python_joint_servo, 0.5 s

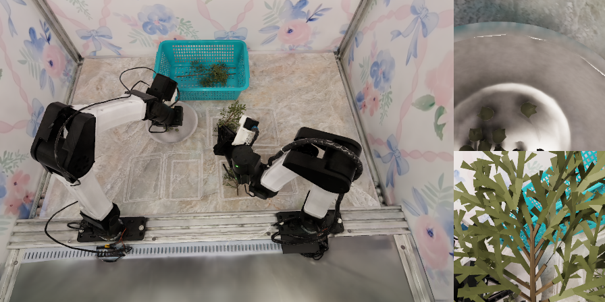R joints 60 97 20 72 40 43, 278 -43 136, 94 34 -8, 21 -74 -64, 7. L joints -26 102 65 -26 -3 -20, 371 126 53, 40 -16 -90, -13 -98 12, 12. Camera -169 -39 838, 46 -2 -89, -4 -100 0
right.servo_j([1.047, 1.693, 0.349, 1.249, 0.697, 0.754])
right.gripper.move(0.007)
left.servo_j([-0.460, 1.788, 1.129, -0.460, -0.050, -0.351])
left.gripper.move(0.012)

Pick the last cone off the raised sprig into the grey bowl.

right.gripper.move(0.000)
left.servo_j([-0.461, 1.814, 1.120, -0.381, -0.030, -0.333])
left.gripper.move(0.000)
